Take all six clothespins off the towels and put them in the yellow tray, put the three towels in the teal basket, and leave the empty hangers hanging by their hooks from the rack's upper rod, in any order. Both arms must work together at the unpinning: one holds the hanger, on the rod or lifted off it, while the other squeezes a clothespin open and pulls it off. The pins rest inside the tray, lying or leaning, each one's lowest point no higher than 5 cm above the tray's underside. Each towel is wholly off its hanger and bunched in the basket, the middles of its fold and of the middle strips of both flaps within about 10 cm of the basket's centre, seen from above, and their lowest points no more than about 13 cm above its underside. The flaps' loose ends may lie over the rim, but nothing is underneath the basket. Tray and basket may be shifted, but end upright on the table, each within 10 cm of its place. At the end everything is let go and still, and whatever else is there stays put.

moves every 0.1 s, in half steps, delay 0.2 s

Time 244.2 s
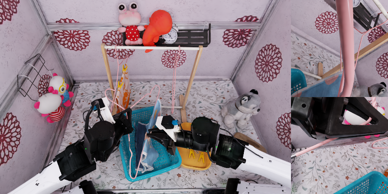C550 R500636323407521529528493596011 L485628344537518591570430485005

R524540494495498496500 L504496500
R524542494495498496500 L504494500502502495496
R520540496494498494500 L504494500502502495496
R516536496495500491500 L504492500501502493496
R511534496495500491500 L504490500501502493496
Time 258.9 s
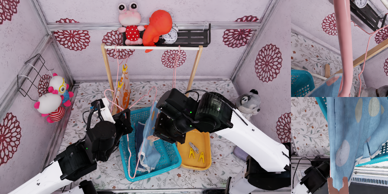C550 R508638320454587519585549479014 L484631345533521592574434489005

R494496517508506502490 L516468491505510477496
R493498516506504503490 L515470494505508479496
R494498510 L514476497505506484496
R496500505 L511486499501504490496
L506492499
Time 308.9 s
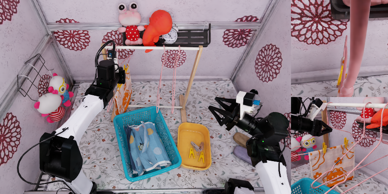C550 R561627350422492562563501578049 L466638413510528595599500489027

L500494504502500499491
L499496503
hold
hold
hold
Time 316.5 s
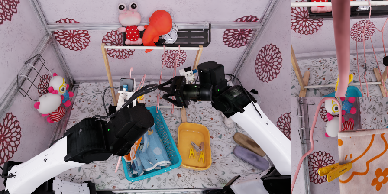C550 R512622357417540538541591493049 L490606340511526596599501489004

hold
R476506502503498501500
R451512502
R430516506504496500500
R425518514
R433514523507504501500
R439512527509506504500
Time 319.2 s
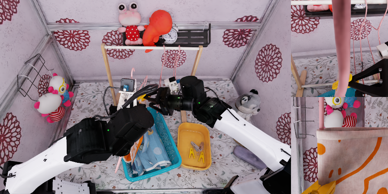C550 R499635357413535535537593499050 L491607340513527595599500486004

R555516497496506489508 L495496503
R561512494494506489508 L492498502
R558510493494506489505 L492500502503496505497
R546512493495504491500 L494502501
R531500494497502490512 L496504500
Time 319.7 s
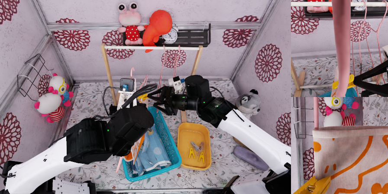C550 R504634357414536536538593498057 L491606340513526596599498487004

R517480493499500494512 L504508498497504504497
R511474494503500496507 L510512497495508503497
R508480498 L512514498494508501497
R506506499 L512514498494508501497
R507512501 L512514498494506501497
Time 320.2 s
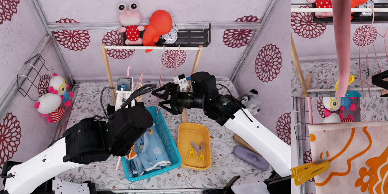C550 R508630356415538537539592497069 L489604340509523597600500491004

R508510502 L511512499494506501497
R506508503 L506510499
R505506502 L504506500
R505506502 L503502501
R504504503
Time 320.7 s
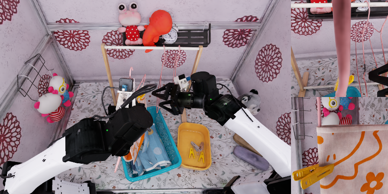C550 R508631356415539536540591496070 L490606340512526596599500488004

R504504503
R504504503
R503504501
hold
hold
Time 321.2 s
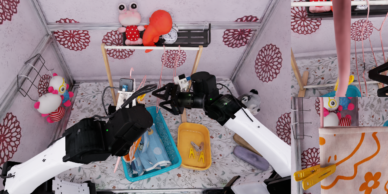C550 R508631356415539536541591497070 L490606340512527596599501487004

hold
hold
hold
R502496499
R502496499
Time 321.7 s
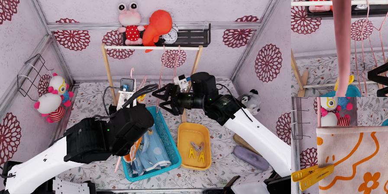C550 R508632356416540536541591496070 L490606340512527596599501487004

R502496499
R502496499
R477478504501504502480
R450460509501506502480
R437468514499506503489
R431492515
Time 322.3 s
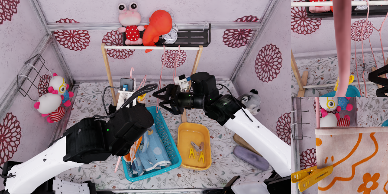C550 R508631356416540537541591496056 L490606340512527596599500487004

R454522516495504498500
R468524517495506498500
R480512513
R486510508
R494516506
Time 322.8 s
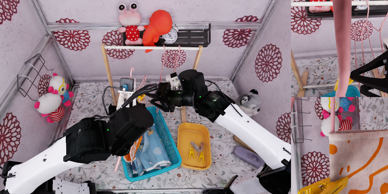C550 R500630358417541538542591495050 L490606340512527596599500487004

R499522503
R506524499
R509528495 L500496500
R511534494 L500494500
R511540499 L498494501
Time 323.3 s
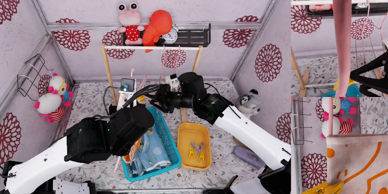C550 R500632358417539539541591497050 L490607340512528595599502487004

R509546500 L498494501
R505548502495498496500 L498494501
R504548500493498495500 L498494501
R504552500492498493500 L498494501
R504550500491500491500 L498494501
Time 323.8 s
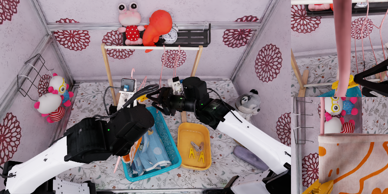C550 R502635358415535540538593499050 L490607340512528595599502487004

R506550499490500490500 L498494501
R519540497489500488500 L498494501
R532532492487500489500 L498494501
R545520486486500487508 L497496499
R551512481486500487508 L495500498
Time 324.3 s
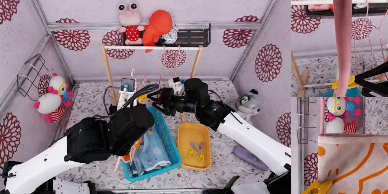C550 R503634358414532540536593501050 L491607340513527595599500487004

R536500482486498487516 L488504500501496506497
R517482486490498490512 L487506501500496509497
R500474488494496494507 L497512499498502508497
R493482492498496496500 L508518498495506507497
R492504498495496496500 L511520499493506508497
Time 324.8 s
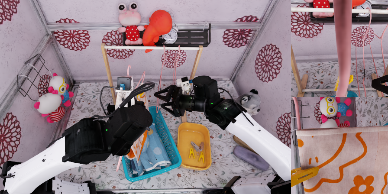C550 R511632356417538541540592496069 L489604340510523597599497490004

R490512499495496496500 L512518498495506507497
R491508500 L512514498494506506497
R489504501 L512512498495506503497
R491502500 L511510499496504502497
R493496499 L509504500
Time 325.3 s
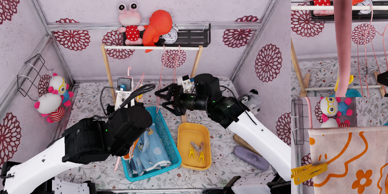C550 R511631356417539540541591495069 L489605340510525596599500489004

R496494497 L507502501
R497494499 L504500500
hold
hold
L497496499
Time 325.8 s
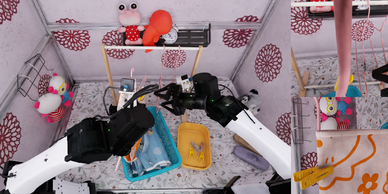C550 R510631356417540540541591495069 L490607340511526596599501488004

L497496499
L497496499
L497496499
L496496502
L496496500
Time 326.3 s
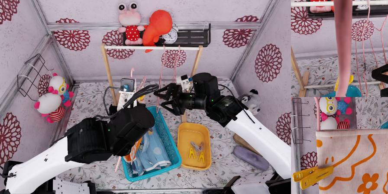C550 R510631356417540539541591495069 L490607340511526596599501488004

L497496499
R484480500498502488491
R467464502496506472491 L497496499
R455450502495508462486 L496496502
R464468501491512450491 L498496501
R481524506487514457495 L497496499
R491568509484514463500
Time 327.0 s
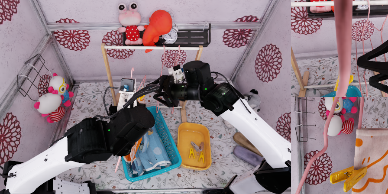C550 R501619357419544539547588498055 L490607340511526596599501488004

R506594506484512470500
R497574511488510479500
R493570513490510482500 L501496502
R490570515490510482500 L504492503503500494497
R492572514489508483500 L504490503503500494497
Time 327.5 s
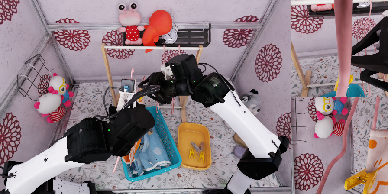C550 R496619357425552540556583496053 L490607340511527596599503488004

R493572513487508484500 L505490502503500494497
R502572508487506484493 L503492501503500494497
R509574504486506483493 L503492501502500495497
R518574499485506481488 L501492502
R525570495484506479491 L500488500503500494497
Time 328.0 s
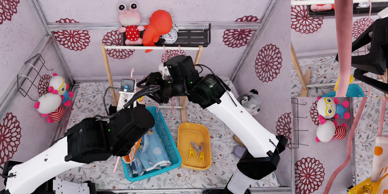C550 R494620359425550543554584497048 L490608340511527596599503488004

R528570493481506478489 L498488501503498494497
R528574493480506477493 L496488502504498495497
R528578493480504477464 L494490501
R527582492478504476467 L494492501
R529592491476506472486 L489490501504496498497
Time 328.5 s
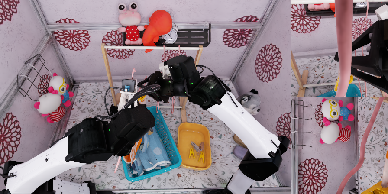C550 R494617359423546544551586500024 L491608340513528595599501486004

R525594491480502468487 L488490502504494498497
R525596491482500467488 L488490502504494498497
R526594493482500467488 L488490502504494498497
R526594493483500466490 L489490501
R526594493483500466490 L489492501
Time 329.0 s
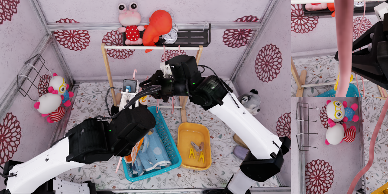C550 R494616359422544545548588497013 L492608340514528595599501485004

R526594493483500466490 L489492501
R527594492483500466490 L489492501
R527596492483500466490 L489492501
R527596492482500464490 L489494501
R528598493482500464490 L491494500
R530598492482500464490 L491494500
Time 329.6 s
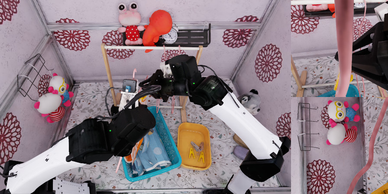C550 R494616359422544545547588497012 L492607340513527595599501486004

R529598491482500464490 L491494500
R529598491482500464490 L491494500
R529600491481500462490 L491496500
R529602491481500462490 L493496499
R531602490483498461490 L494498501
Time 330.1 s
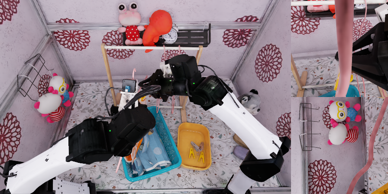C550 R493615359422543545546588497012 L491607340513527596599501487004

R531602490483498461490 L494498501
R531604490482498460490 L496498500
R531604490482498460490 L496500500
R531604490482498460490 L496500500
R530604488482498460490
R530604488482498460490
R531604490482498460490 L496500502
R531604490482498460490
R531604490482498460490
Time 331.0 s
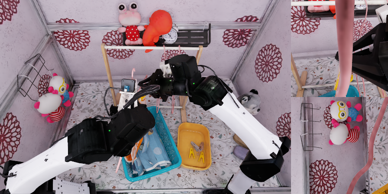C550 R493615359421542545546589497012 L491607340513526596599500487004

R530604488482498460490
R531604490482498460490
R500500500500500500490
hold
R502508499
R509524500499500489490 L502512499497504506497
R513532499498500485490 L504520498494504510497
R513534499498498485490 L504520498494506510497
R513536499498498483490 L506520499494504510497
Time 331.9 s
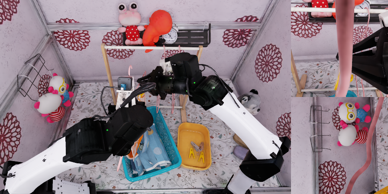C550 R492611360419537546540592497011 L490604340511523597599497489004

R511534496498498483490 L506520499494504510497
R511534496498498483490 L506520499493504508497
R511534496498498483490 L506520499493504508497
R511534496498498485490 L506518499493506508497
R511532494498498485490 L506516499496504509497
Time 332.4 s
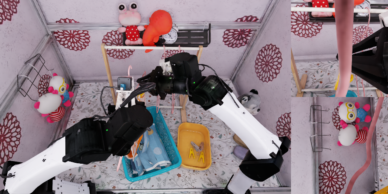C550 R491611360419537546540591496011 L490604340511524597599497490004

R511530494498498485490 L506516499496504509497
R511528496499498487490 L506514499498504508497
R511526496499498487490 L506512499498504508497
R509524495502498487490 L506510499498502505497
R507518496503498489490 L504506500
